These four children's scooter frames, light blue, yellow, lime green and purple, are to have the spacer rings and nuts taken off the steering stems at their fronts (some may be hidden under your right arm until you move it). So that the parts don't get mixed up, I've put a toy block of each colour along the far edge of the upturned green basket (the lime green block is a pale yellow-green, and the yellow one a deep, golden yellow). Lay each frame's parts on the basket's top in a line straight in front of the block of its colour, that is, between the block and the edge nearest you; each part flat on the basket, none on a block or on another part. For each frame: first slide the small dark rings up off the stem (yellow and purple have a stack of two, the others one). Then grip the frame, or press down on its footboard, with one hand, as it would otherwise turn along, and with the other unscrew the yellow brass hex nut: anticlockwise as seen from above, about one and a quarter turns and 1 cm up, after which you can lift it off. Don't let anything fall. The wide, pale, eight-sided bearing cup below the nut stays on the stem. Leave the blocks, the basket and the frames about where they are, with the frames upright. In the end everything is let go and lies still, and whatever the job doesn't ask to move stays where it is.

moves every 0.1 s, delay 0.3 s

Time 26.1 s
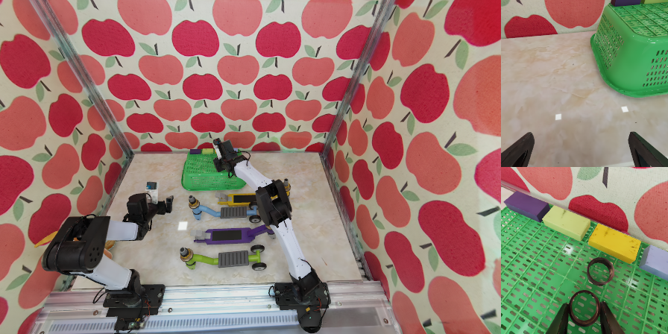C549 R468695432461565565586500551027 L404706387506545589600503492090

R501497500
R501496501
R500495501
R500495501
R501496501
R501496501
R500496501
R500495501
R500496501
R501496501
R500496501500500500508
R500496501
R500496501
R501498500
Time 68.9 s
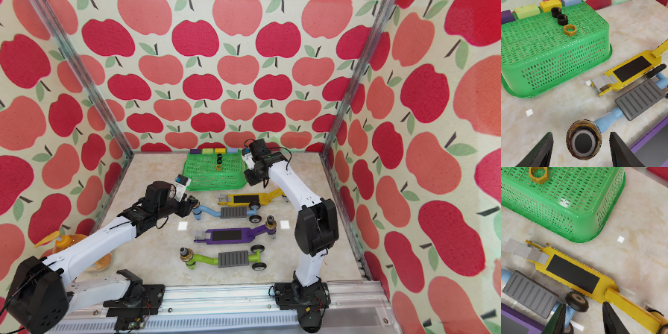C549 R509679390477589540586499552032 L446683369541562567588495452053

R501508491494498499500
R501508492495498499500
R500507493496498499500
R500506495497499499500
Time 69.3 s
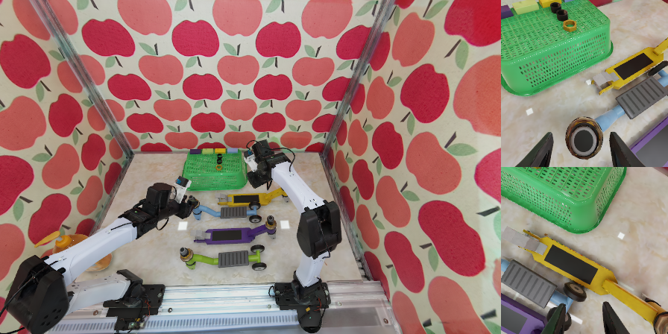C549 R511679388478590538585499553032 L446685368541562567588495452053

R500505497
R501504499
R500504500
R500503501
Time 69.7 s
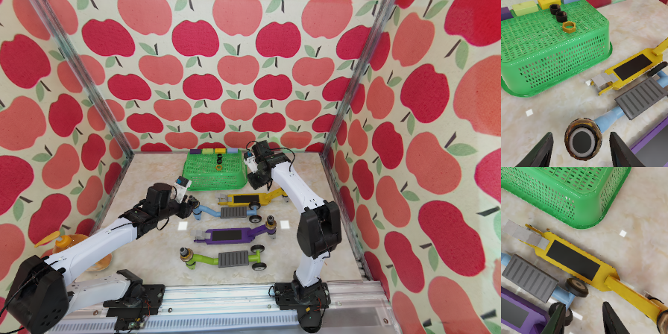C549 R511680386478591535584500554032 L446685368541561568587495452053

R500503501
R500503501
R500503501
R500503501
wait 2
